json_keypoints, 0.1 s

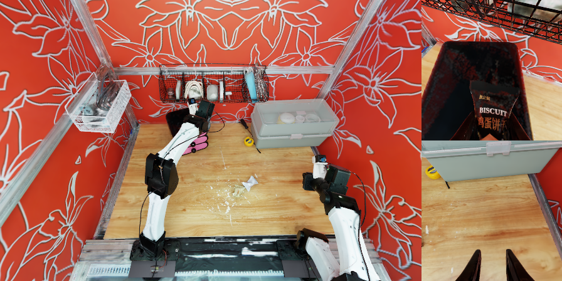R 265 -363 162, 76 -8 -64, -10 -99 1, 31. L 551 160 228, 75 30 -59, 38 -93 1, 33. Camera -122 69 874, 64 0 -77, 0 -100 -1
{"right": {"points": [173.2, -352.8, 238.9, 267.2, -337.5, 161.6, 261.9, -388.1, 162.0]}, "left": {"points": [460.7, 123.2, 298.7, 560.7, 135.3, 228.4, 540.7, 183.9, 228.0]}}

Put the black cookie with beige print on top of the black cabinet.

{"right": {"points": [173.1, -352.7, 238.7, 267.0, -337.8, 161.4, 261.8, -387.6, 161.7]}, "left": {"points": [468.6, 115.9, 281.1, 567.5, 125.2, 209.0, 549.1, 173.6, 208.5]}}
